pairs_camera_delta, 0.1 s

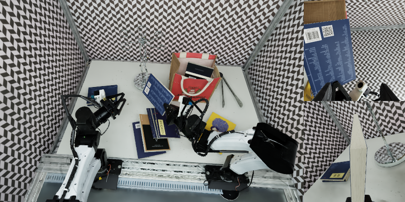R 71 22 788, -56 -67 49, 74 -13 66, 8. L -131 -13 740, 69 -63 35, 1 -49 -87, 46. Camera 867, 0 -55 -83

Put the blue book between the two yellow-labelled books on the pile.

R: position x=-20 y=-8 z=+5 rotation rx=+21.3 ry=+20.8 rz=-19.5 grip=-8 | L: position x=-3 y=+8 z=+18 rotation rx=-4.0 ry=+0.0 rz=+0.0 grip=-1
